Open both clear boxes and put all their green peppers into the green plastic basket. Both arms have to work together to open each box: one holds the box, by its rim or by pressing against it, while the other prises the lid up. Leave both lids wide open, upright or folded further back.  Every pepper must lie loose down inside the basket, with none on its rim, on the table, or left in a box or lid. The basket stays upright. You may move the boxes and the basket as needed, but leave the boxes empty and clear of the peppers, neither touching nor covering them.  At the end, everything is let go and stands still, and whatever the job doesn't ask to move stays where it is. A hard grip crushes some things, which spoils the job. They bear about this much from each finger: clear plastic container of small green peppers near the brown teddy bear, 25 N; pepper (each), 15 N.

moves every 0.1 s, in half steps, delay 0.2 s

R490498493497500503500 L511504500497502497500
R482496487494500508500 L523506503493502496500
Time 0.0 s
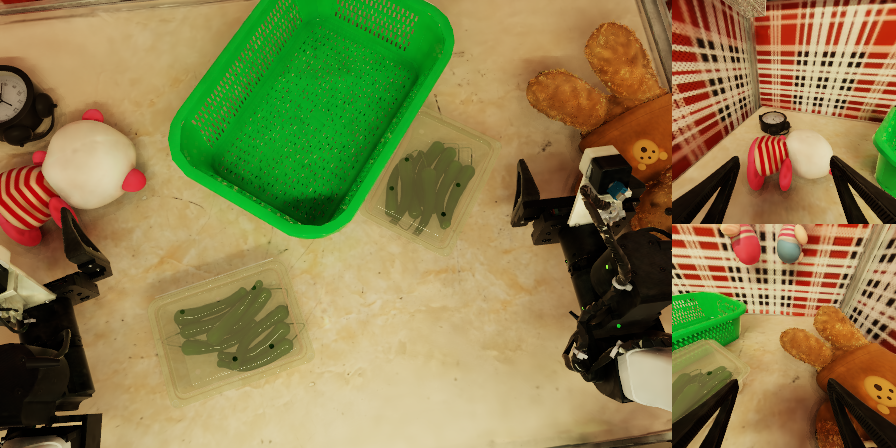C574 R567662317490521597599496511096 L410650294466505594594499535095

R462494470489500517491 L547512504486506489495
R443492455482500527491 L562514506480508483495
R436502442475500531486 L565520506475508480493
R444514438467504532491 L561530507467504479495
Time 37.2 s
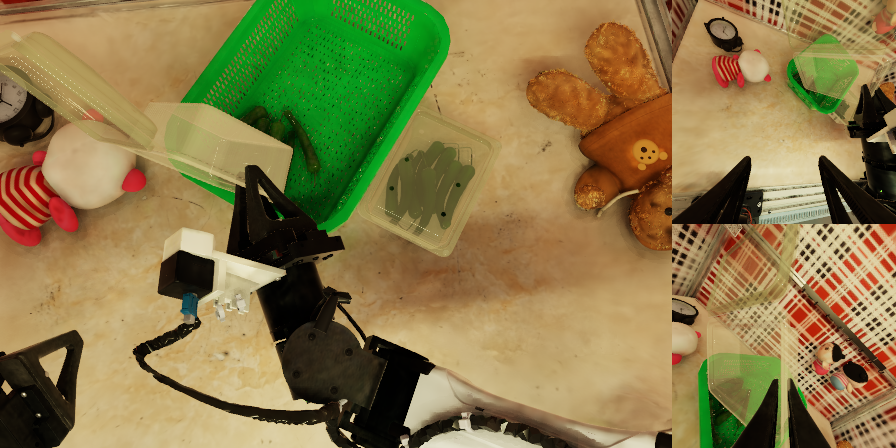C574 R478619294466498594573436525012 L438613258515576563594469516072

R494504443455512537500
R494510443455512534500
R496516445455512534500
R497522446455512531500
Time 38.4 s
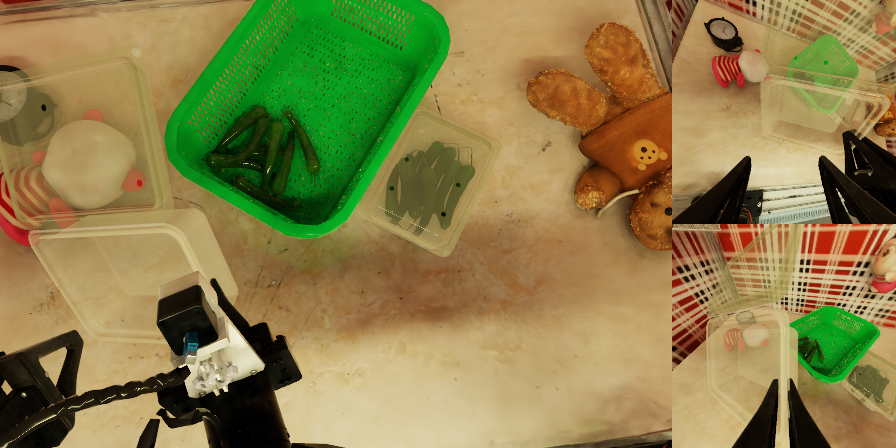C574 R469623269463539584592504538012 L438613258515576563594469516072

R476582445450506521500
R475584443450506521500
R472588443452506520500
R472594443453506518500
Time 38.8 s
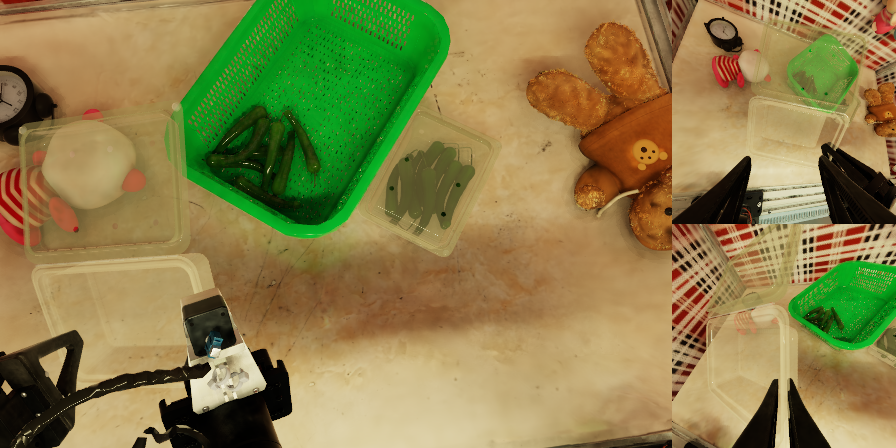C574 R465634260458555572591528532012 L438613258515576563594469516072

R480582455463504511500
R480588455466504508500
R476588453466506508500
R475584455470506510500
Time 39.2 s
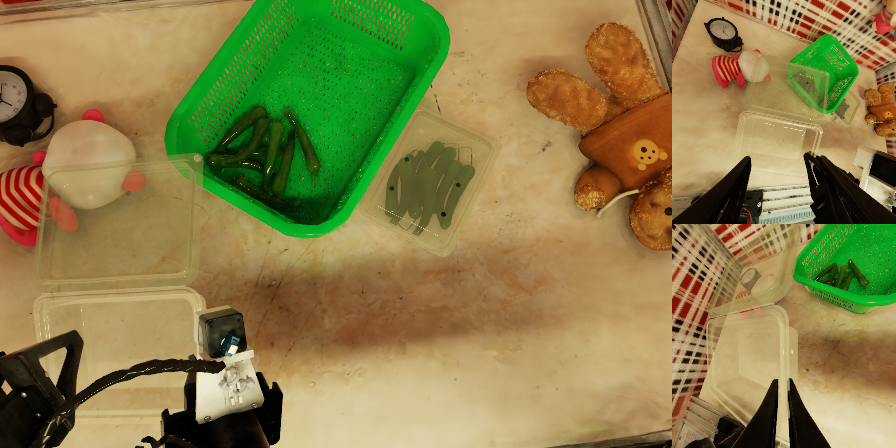C574 R462644254454565561588542522012 L438613258515576563594469516072

R475590452469506508500
R476594453469506508500
R475588455472506508500
R479584462477504506500
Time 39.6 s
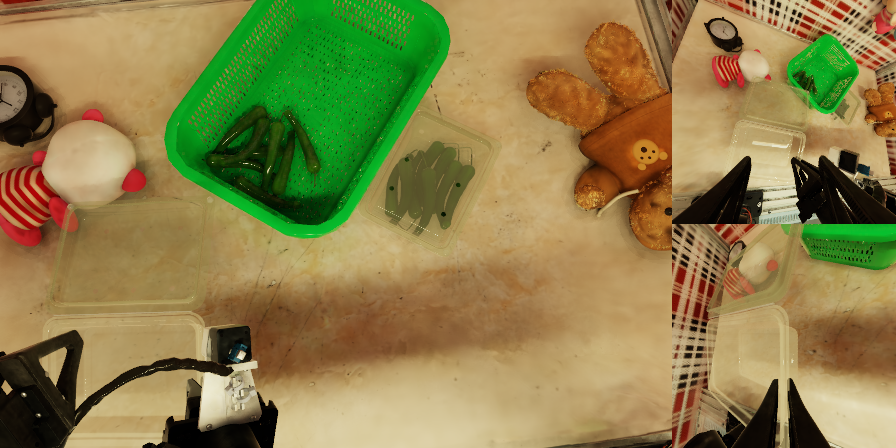C574 R459655248452571551586551511012 L438613258515576563594469516072

R483574469483504506500
R486562477487502504500
R489554480490502501500
R490544484
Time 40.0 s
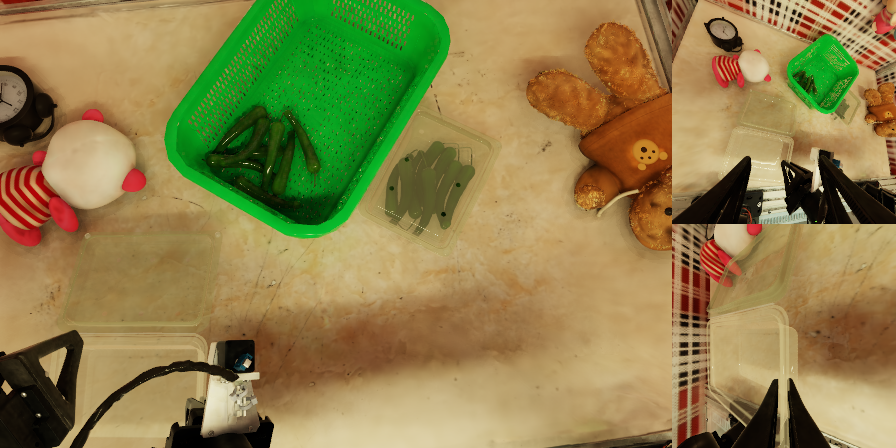C574 R457665243450574544583555502012 L438613258515576563594469516072

R493542487
R499542490
R501544493503498494500
R503544494501498493500
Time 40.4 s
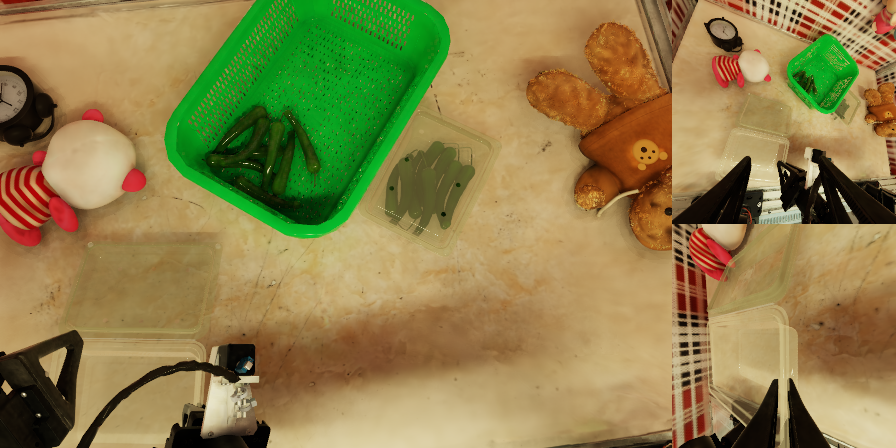C574 R455668242448574542582557499012 L438613258515576563594469516072

R503540494501498493500
R501536493503498494500
R503536494504498493500
R504534496504498493500
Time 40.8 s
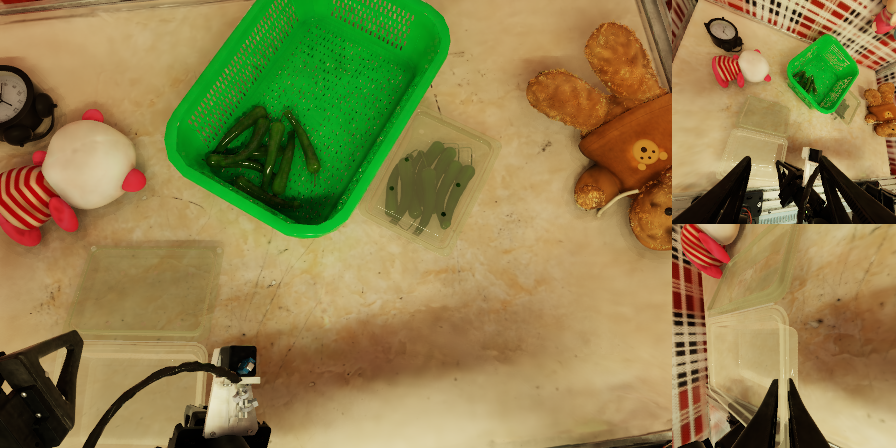C574 R455670242448575541582558499012 L438613258515576563594469516072

R504530496503498492500
R506526497503498492500
R506526497503498492500
R506526497504498493500
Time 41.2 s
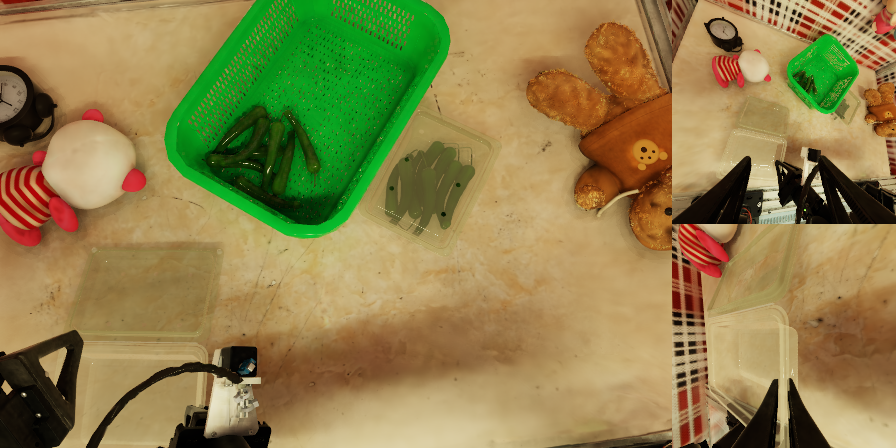C574 R455671241447574541581558499012 L438613258515576563594469516072

R506524497506498492500
R506522497504500493500
R504514499504500493500
R504506501
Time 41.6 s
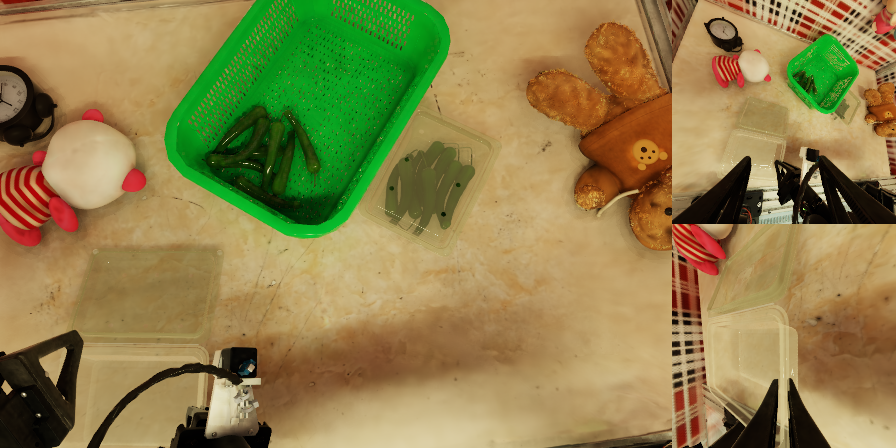C574 R455674241448575541582557499012 L438613258515576563594469516072

R506506503
R506506503
R506506503
R506506503
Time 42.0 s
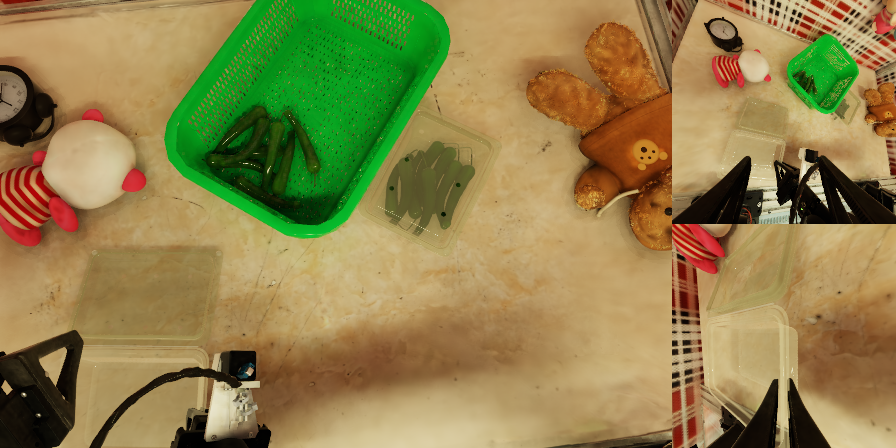C574 R455674241448575542582557500012 L438613258515576563594469516072

R508506503
R507504501
R507504501
R507504501
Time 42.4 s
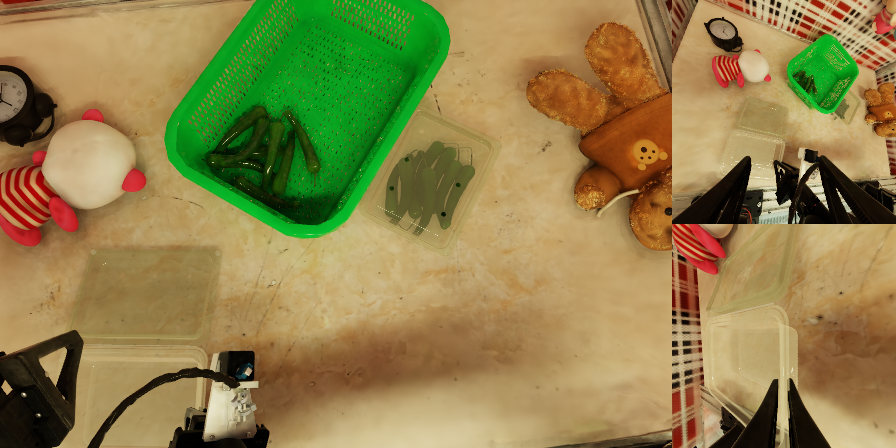C574 R454674241448575542582557500012 L438613258515576563594469516072

R507504501
R507504501
R507504501500500497524 L504502501499502501500
R504504501500500497524 L507506501499506501500
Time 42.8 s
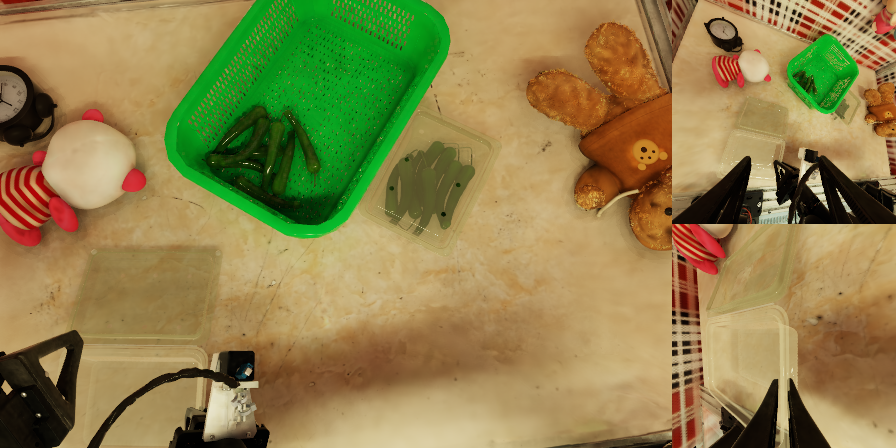C574 R454674241449575542582557500012 L438613258515576563594469516072

R500492497500500503515 L517514503500514503500
R496476493500500508500 L527524504501524504500
R506458489500500511500 L541536507503536508500
R518444484497500511500 L549542510504544510500
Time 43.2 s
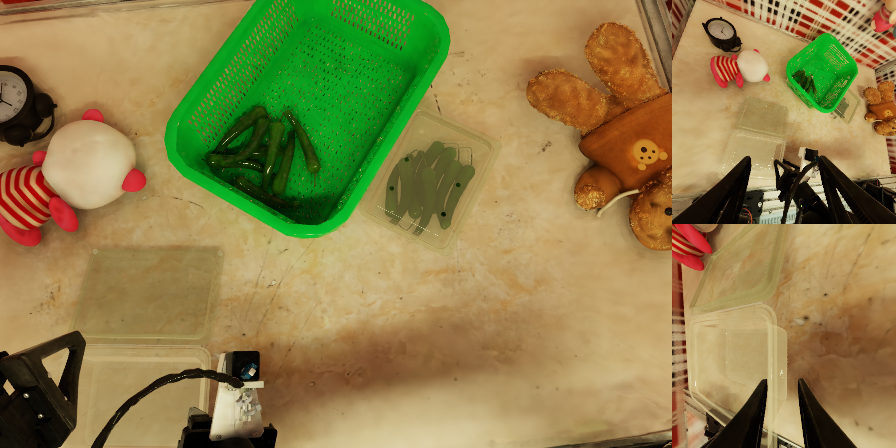C574 R457676241454578542586551500035 L440614258517577562594470512072

R537430500497502511500 L554540514506548511500
R547418518496506513500 L555538516507550510500
R531430520496506516500 L540524514507538507500
R532444533494506511507 L537520511507534507500
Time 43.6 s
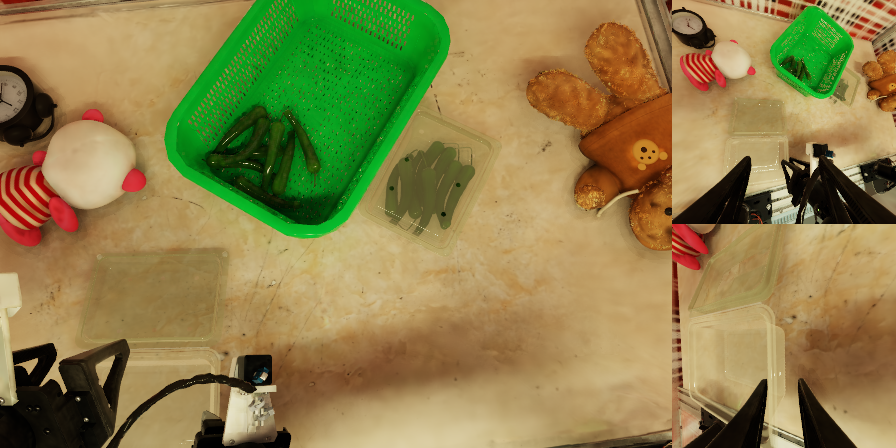C574 R464673240455579542587549501035 L447622259525578557596474492072

R538458547493506510507 L537520511506532506500
R548460557493506507500 L541528510504536507500
R548454559492506508505 L541532510504536507500
R542448557490504510505 L541532510504536507500
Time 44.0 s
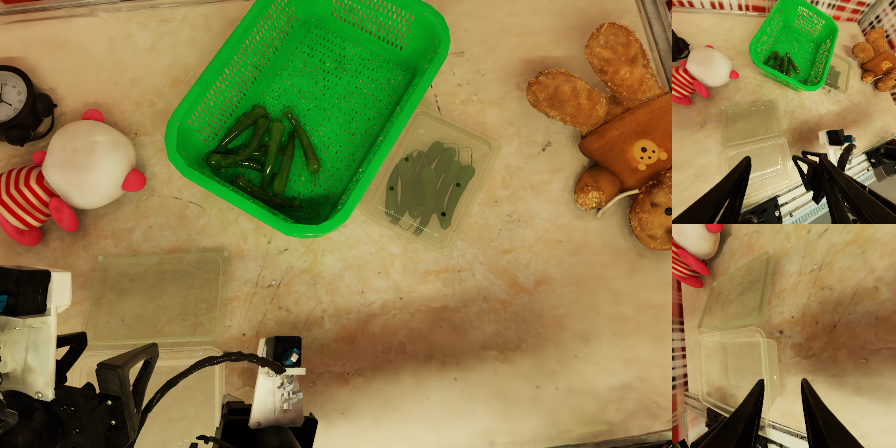C574 R473669248459580544588547496041 L451625260532577555595478477072

R542452554489502508500 L541530510504536507500
R528462534490498510500 L533520507504528504500
R528464531490498507505 L533522507504528504500
R531464537490498507505 L534524506504530504500
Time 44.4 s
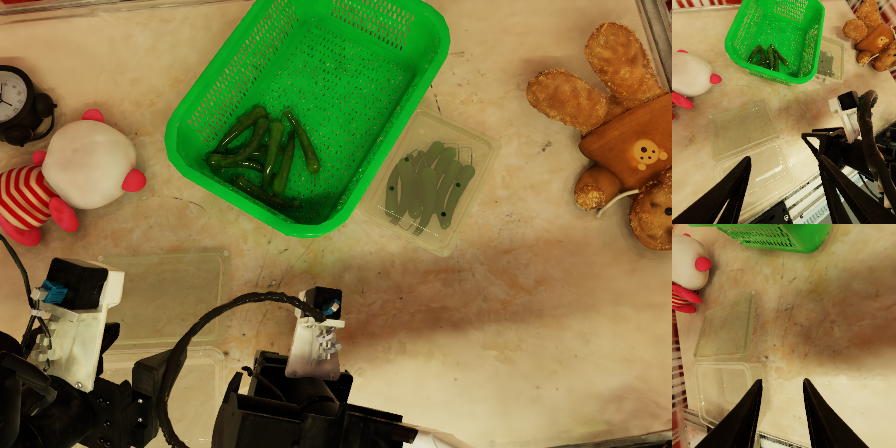C574 R481665259464582544589545490045 L456630261537579549591481463072

R540460548490500507500 L538530507503534506500
R528460540492500511500 L531524506501528504500
R528460537492500508506 L533524504503528503500
R531462540490500507506 L534524503504530504500
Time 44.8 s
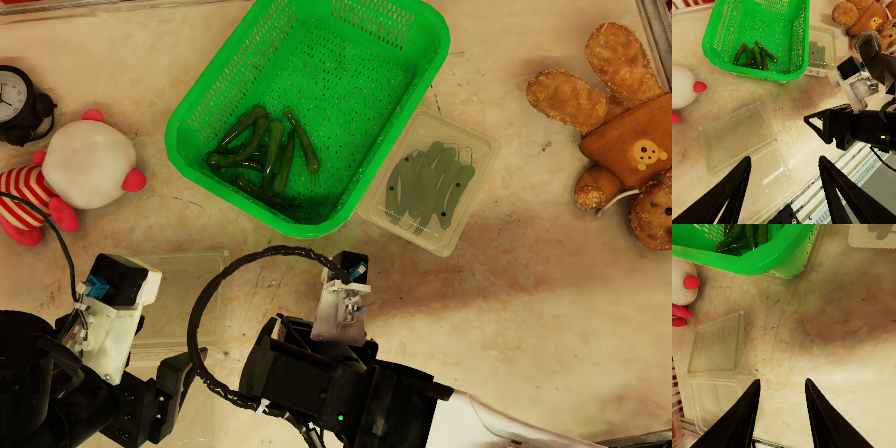C574 R489663268468585542590541485049 L460633262540580544586484451072

R535458550489500506500 L540532503503534506500
R520452542493500510500 L531526503501528504500
R513444544494498514506 L531526503501528504500
R516444547496498513506 L534526503504530504500
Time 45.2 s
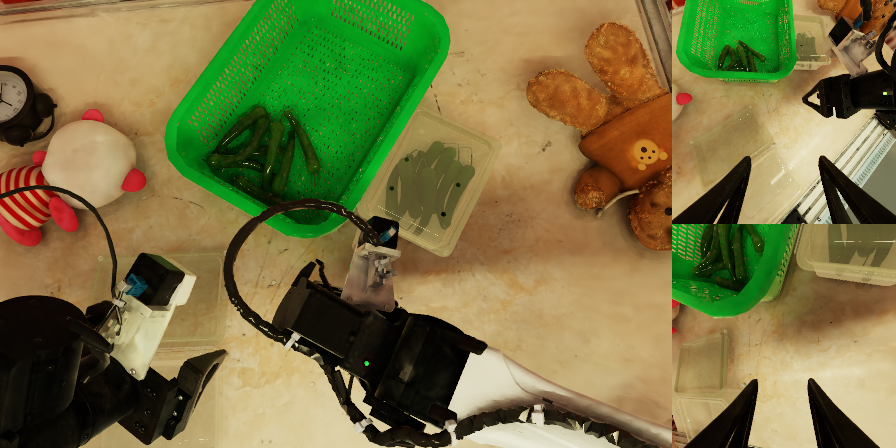C574 R498663276475589538592534480055 L464637263544581540579486440072

R525442557493500510500 L540532503503534506500
R516446547496500513500 L531528500501528504500
R514452545494500511506 L530526501503528503500
R520462548493498507506 L533526499503530503500
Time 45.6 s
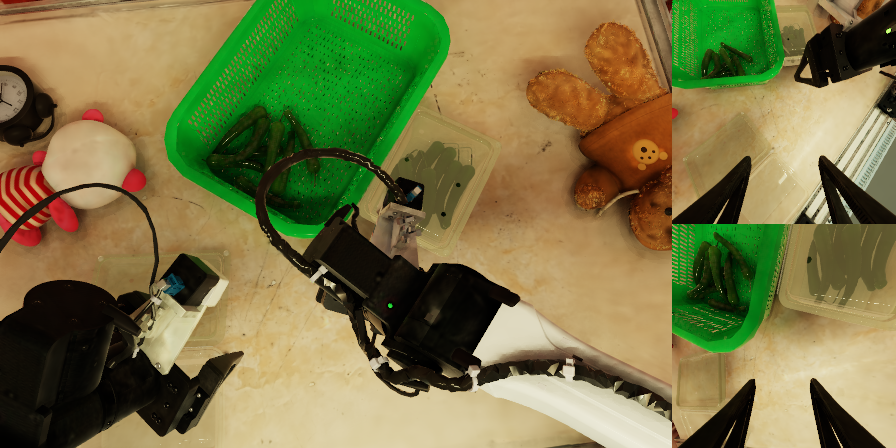C574 R505659285478591536592532476060 L468640264546582535571489431072

R527462561492500506500 L538532499501534504500
R517470551496500507500 L531528497500528503500
R518476547494500506500 L530528499500528503500
R521478550493500504500 L533528499501532504500
